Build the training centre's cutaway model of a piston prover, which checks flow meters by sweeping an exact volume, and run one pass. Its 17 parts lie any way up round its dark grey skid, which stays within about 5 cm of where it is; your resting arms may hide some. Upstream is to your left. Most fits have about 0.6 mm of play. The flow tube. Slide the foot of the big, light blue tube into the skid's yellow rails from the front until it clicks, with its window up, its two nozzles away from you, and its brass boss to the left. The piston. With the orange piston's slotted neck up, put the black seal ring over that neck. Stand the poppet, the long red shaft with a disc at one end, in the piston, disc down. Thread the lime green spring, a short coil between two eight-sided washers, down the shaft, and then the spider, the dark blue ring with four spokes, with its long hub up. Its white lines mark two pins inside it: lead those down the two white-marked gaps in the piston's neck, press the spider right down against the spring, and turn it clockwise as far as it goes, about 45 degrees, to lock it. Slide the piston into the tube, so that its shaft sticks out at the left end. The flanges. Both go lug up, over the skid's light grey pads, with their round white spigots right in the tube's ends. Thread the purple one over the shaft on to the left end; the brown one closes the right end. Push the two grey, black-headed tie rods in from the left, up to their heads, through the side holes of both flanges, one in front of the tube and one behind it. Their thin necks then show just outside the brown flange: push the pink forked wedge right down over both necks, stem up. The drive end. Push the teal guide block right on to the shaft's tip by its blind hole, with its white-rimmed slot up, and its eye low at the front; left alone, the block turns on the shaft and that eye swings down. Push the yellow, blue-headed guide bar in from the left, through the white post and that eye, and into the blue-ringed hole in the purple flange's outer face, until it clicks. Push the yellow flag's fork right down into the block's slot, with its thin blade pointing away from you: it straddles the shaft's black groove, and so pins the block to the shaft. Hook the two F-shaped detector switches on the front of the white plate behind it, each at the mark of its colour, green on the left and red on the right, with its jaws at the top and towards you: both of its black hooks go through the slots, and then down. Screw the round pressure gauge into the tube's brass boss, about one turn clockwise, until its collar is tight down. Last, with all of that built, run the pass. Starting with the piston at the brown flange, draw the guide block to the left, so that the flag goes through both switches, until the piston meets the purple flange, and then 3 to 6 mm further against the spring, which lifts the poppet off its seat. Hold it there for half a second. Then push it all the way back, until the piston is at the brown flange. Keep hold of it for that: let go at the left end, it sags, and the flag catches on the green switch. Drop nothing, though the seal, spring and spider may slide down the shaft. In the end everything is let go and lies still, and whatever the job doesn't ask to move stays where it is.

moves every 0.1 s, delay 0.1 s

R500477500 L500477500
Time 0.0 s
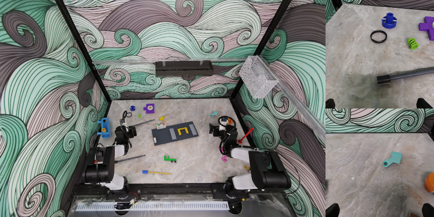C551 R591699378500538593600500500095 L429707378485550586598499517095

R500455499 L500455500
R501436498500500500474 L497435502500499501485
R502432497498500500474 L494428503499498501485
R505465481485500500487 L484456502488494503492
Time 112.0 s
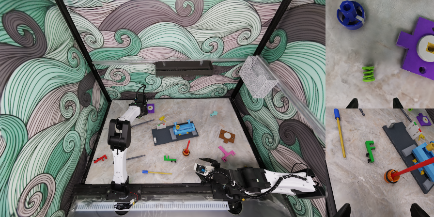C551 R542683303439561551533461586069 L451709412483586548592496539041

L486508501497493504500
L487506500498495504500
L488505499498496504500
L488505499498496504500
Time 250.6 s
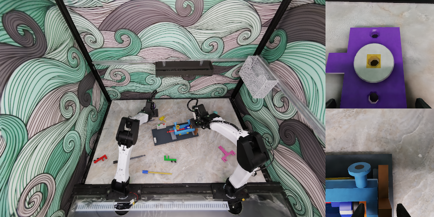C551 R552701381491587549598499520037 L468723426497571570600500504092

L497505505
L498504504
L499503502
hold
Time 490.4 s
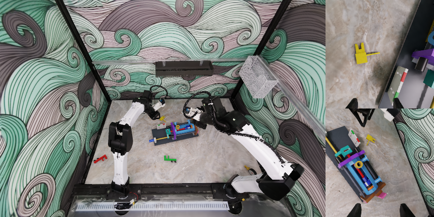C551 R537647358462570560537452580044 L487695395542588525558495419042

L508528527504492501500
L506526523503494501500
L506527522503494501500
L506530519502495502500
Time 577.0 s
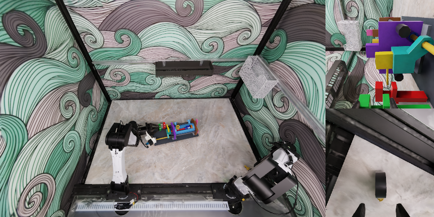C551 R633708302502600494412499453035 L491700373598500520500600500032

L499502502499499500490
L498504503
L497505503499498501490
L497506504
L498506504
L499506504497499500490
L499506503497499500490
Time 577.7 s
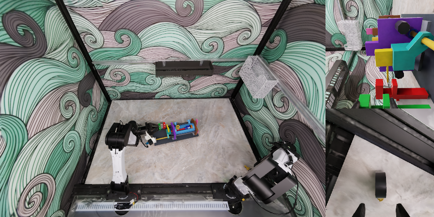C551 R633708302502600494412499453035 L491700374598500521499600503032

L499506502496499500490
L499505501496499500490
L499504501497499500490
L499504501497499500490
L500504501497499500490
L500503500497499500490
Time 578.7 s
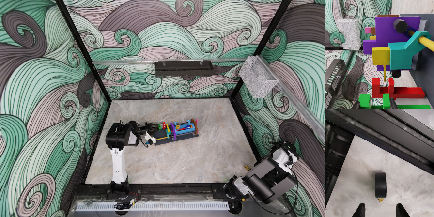C551 R633708302502600494412499453035 L491701374598501521499600500032

L499501501
L498501501
L498501502
L498501502
L499501503
L500500503
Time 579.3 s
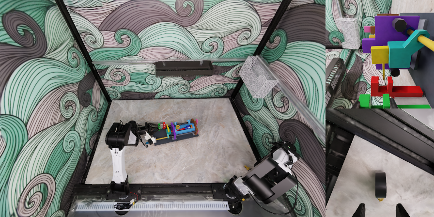C551 R633708302502600494412499453035 L490702374598501521499600498032

L500499505
L500498506
L500498505
L500497505
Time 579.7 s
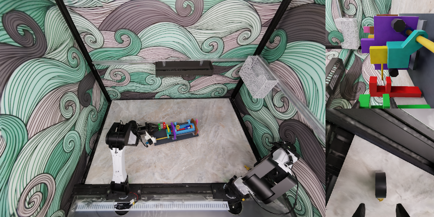C551 R633708302502600494412499453035 L490702374598501521499600497032

L500497505
L500497505
L500497505
L500497504
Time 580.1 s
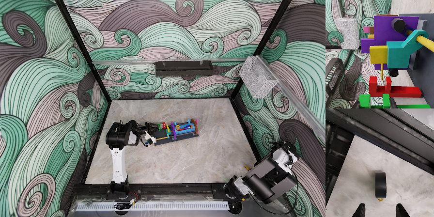C551 R633708302502600494412499453035 L490702375598501520499600497032

L500498504
L499499502
hold
hold
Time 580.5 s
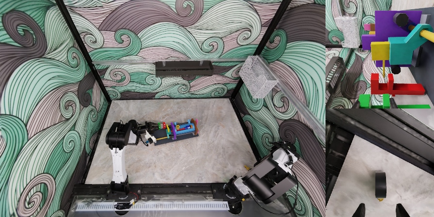C551 R633708302502600494412499453035 L490702376598501522499600498031

L500500498
L500500498
L500500498
hold
L500500500
L499500502
L499501503
L499502503500501500490
L499504502
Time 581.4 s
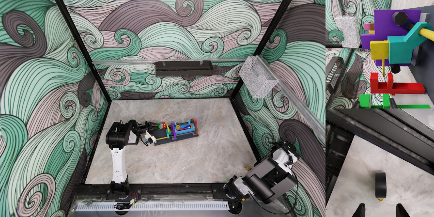C551 R633708302502600494412499453035 L490702377598501522499600499031

L500505501
L500505500
L500505500
L500503500
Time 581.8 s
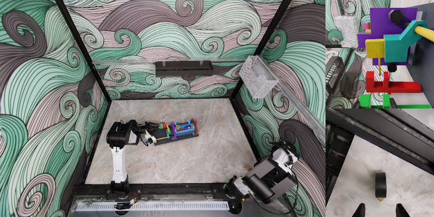C551 R633708302502600494412499453035 L490703377598501522499600499031

hold
hold
hold
hold
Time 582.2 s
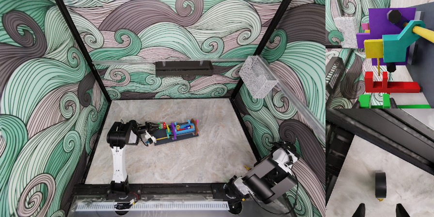C551 R633708302502600494412499453035 L490704377598501521499600500031

hold
hold
hold
L500502500499500500518
L500502500499500500518
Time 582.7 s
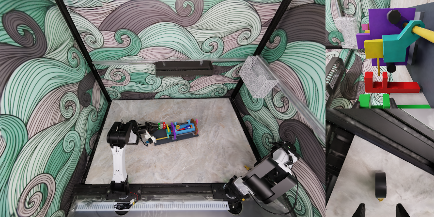C551 R633708302502600494412499453035 L490704377598501521499600500032

L500501500499500500516
hold
hold
hold
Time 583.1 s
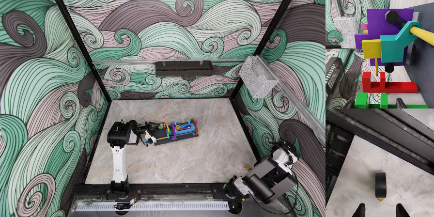C551 R633708302502600494412499453035 L490705377598501521499600499048

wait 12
R500513500 L494498499
R499524500500499500500 L489498498
R498525500 L489498497
R500525500 L487499495
R504521501 L487499492
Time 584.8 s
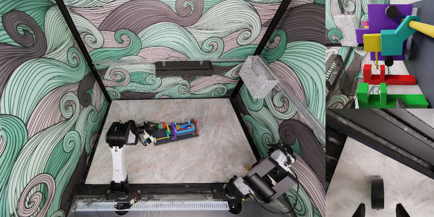C551 R632713302502600494412499453035 L487704378597501522499600499048

R503518500 L490499492
R501517500 L491499491
R501515500 L492499491502503501500
R500516499 L492499491501503501500
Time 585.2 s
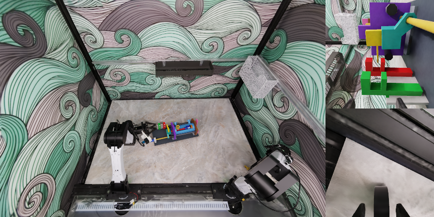C551 R633718302503600494412500453035 L483704377597501523500600498048

R499513498 L494499492
R499509498 L495500492
R499506498 L495502491
R499505498 L493502491
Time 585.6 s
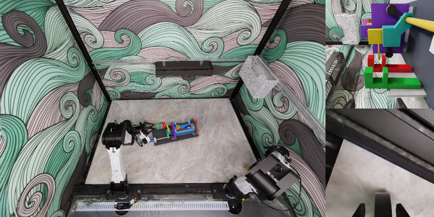C551 R633720302504600495412501452035 L480704377597501523499600498048

R498505497 L492501492
R497504497 L495500493
R498502498 L498500493502503500500
L501500493502503500500
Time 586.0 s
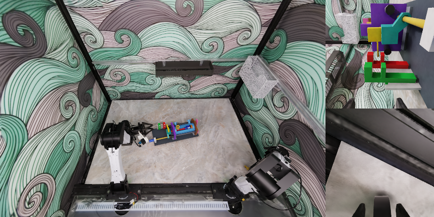C551 R633721302503600494412500452035 L477704376597502523499600498048

L502500493
L502500494
L501500494
L501500495
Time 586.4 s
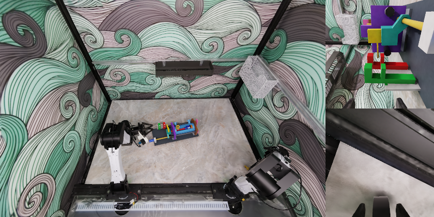C551 R633722302503600494412500452035 L477704376598501522499600498048

L501499497
L501499498
hold
hold
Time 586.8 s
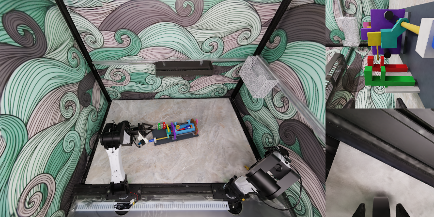C551 R633722302503600494412500452035 L478704375598501521499600499048

hold
hold
R499500500500500500464
R499500500500500500464
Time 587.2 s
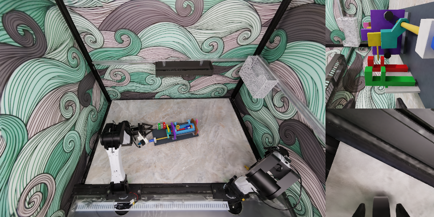C551 R633722302503600494412500452025 L478704374598501520499600500048

R499500500500500500485
R499500500500500500485
R500500500500500500485
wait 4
R499485500 L502495501492499499500
R499470500 L504490501484498498500
R500469501 L503490502484498498500
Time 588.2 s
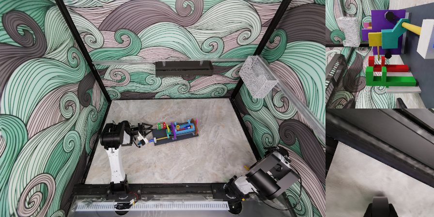C551 R632720301502600493412498452015 L478702374598501521499600497048

R494467510502494501490 L503492503480497498500
R481470516502488504490 L503497503475497498500
R479475517502487505490 L502501503476497498500
R476473522505483506490 L502500502474496498500
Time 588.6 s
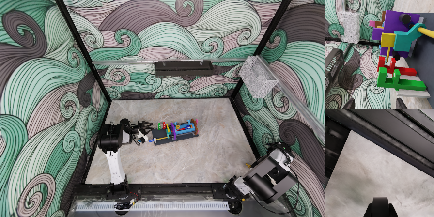C551 R631712304502600494416499446015 L478698375598502522501599485048

R474473525506481508490 L502501502471496498500
R479478521505484506490 L503502501476496499500
R478477523506483506490 L503502500475496499500
R476476524507481507490 L503503500472496498500
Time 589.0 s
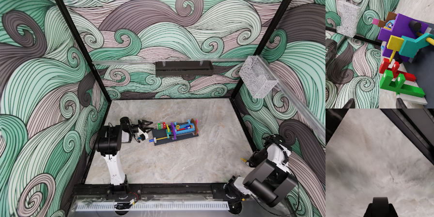C551 R625706310498600497426497433015 L479696375597505523504594466048

R472472530509476508490 L503504499468495498500
R471471532510475508490 L502504498467495498500
R470473531509474509490 L503505496466494498500
R469474530509474509490 L503507495466494498500
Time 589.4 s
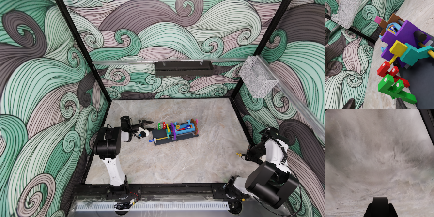C551 R618699319492600503444498417015 L480695374596508525507583444048

R470475530509474509490 L503509494465494499500
R470475529510474509490 L502511493465494499500
R470476529510474508490 L502512492465494499500
R470476529511474508490 L502513490466494499500
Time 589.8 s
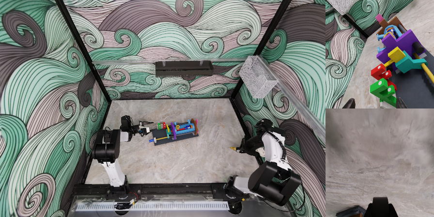C551 R610693327485599507468502405015 L480695372595514526512563424048

R470477529511473508490 L502515488466494499500
R470477529512473508490 L502516487466494500500
R470478529512473508490 L502517486466494500500
R470477529513474508490 L501518485467494500500
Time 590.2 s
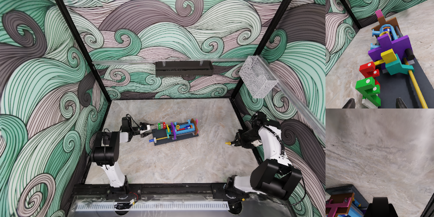C551 R602687335477597511493509401015 L481697369594520526517539409048

R470478529514474507490 L501520483467494500500
R470478529514474507490 L501521482467494501500
R469479528515473507490 L501517487475496501500
R470479529515473507490 L501511492484497501500
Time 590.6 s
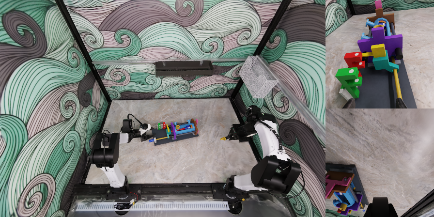C551 R593682344468594514521521405015 L481702364593528524522509403048

R470480528516473507490 L500507496491498501500
R470479528517473508490 L500505497495499500500
R469480528517473508490 L501503498496499500500
R469480528518474507490 L501503498497500500500
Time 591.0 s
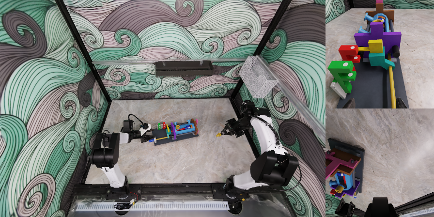C551 R586679350461591515540531414015 L481703363593530523523503403048

R469480528519474507490
R469480528520474507490
R469481529521474508490
R469482529521473508490
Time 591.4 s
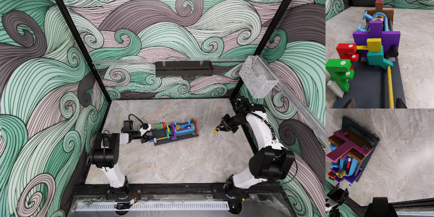C551 R579676355453587515558543430015 L481704363593530523524501403048

R469482528522473508490
R468482527523474508490
R468482526523474508490
R467481526523474509490
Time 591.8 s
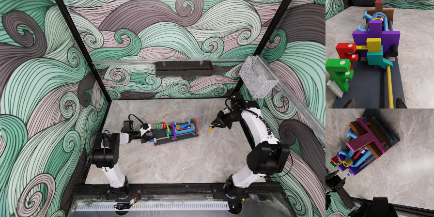C551 R571675361446583515570554453015 L482704363593530523524501403048

R468482526524474509490
R468483524524474509490
R467483522525475510490
R467483523525475510490
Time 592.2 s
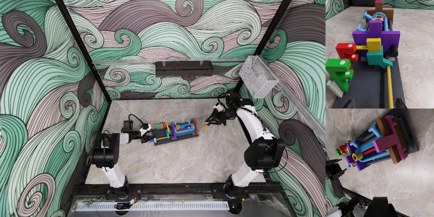C551 R564674366439578514575563479015 L482704363593530523524501403048

R467483522526475510490
R467483521526475510490
R467484519527475511490
R466483519527475511490
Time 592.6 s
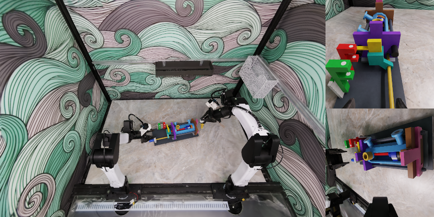C551 R557674370432572513573568507015 L482704363593530523524501403048

R466484518527475512490
R466484517527476512490
R467485515527476512490
R467484514528476513490
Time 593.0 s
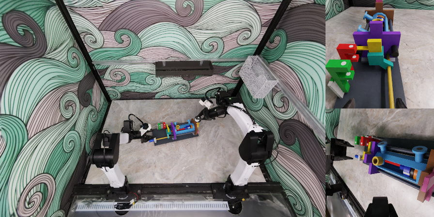C551 R549675373425566510565568534015 L482704363593530523524501403048

R467485512528476513490
R467485511528476514490
R467486510528477514490
R467487508528477515490
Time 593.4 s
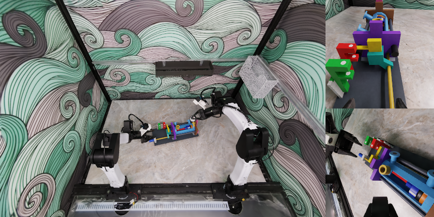C551 R542676375420559506551563559015 L482704363593530523524501403048

R468487507528478515490
R468489505528478515490
R469492502527478515490
R470495500526478516490
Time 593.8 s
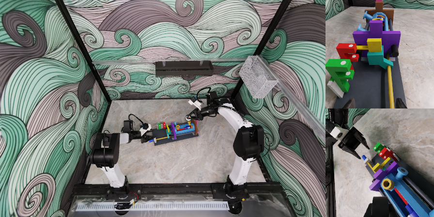C551 R534676376414552503533550580015 L482704363593530523523501403048

R471497498525478516490
R471497497525478516490
R472497495525479517490
R474497493523480517490
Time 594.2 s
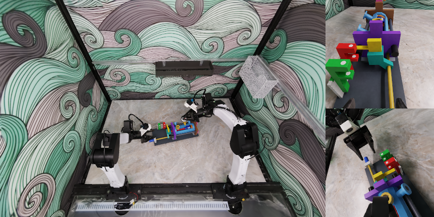C551 R527678376410544496513534593015 L482704363593530523523501403048

R481494495518485514490
R484494495516487514490
R485494495514488513490
R485495494513488513490
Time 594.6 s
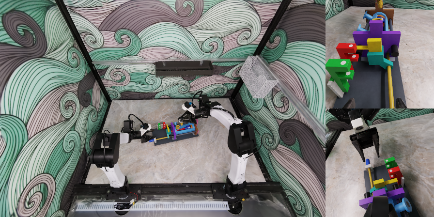C551 R523680375408539492499519598015 L482704363593530523523501403048

R487495495509490511490
R488495495508491511490
R489496494508491511490
R489497493509491511490
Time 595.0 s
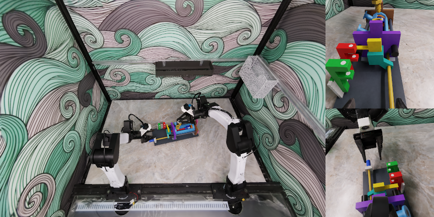C551 R521681374407535488491510599015 L482704363593530523523501403048

R489498493508491511490
R491496494506493510490
R492494496504494509490
R493493497502495508490
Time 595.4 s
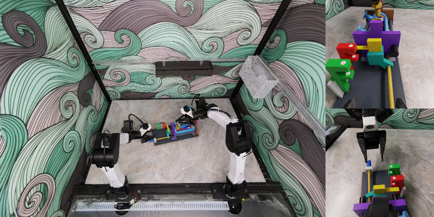C551 R520683373407533486487503599015 L482704363593530523523501403048

R493492497501495508490
R494492497501496507490
R494490497500496507490
R495490498500497507490
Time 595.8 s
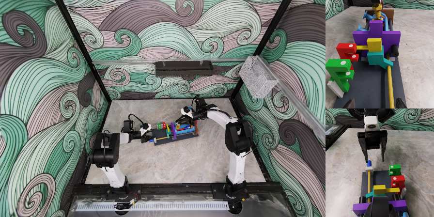C551 R520683373406532485485502599015 L482704363593530523523501403048

R496491499501498505490
R497493501501499503490
R499496501
R499497501
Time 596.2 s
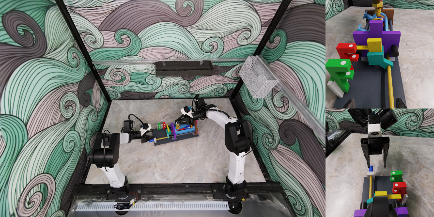C551 R518681372405527483483501598015 L482704363593530523523501403048

hold
hold
hold
hold
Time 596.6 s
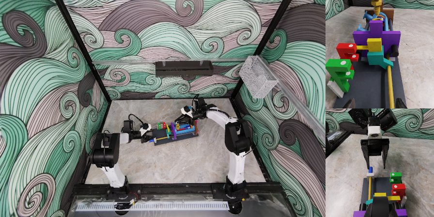C551 R518681372405527483482500598015 L482704363593530523523501403048

R502503501
R504505503
R506507504
R505508503
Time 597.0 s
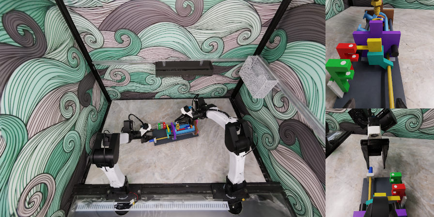C551 R518681373405527483482500598015 L482704363593530523523501403048

R504509501
R504507500
R504506500
R504505500
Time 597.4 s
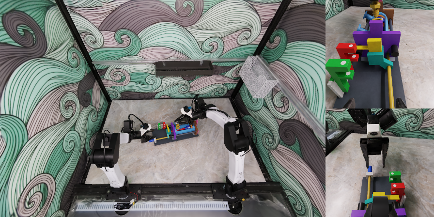C551 R518682373405527483482500598015 L482704363593530523523501403048

R504505500
R504505500
R504505500
R504505500
R503504500
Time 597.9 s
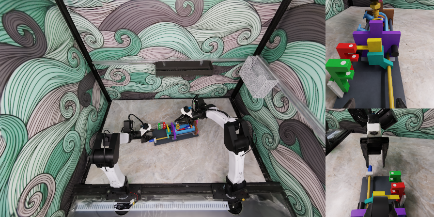C551 R518682373405527483482499598015 L482704363593530523523501403048

R502503499
R500503499
R500502499
R500502499
R500502499
R500502499
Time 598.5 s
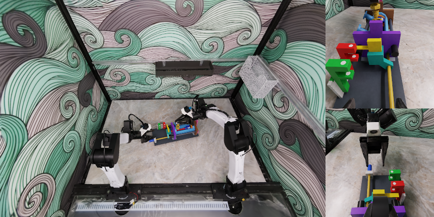C551 R519683373405527483482500598015 L482704363593530523523501403048

hold
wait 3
R500502500
R500504501500500501490
R500506501
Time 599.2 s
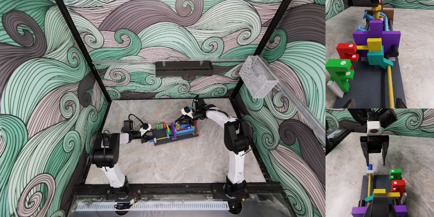C551 R519683373405527483482500598015 L482704363593530523523501403048

R500507501
R500505501
R500503502
R500504502
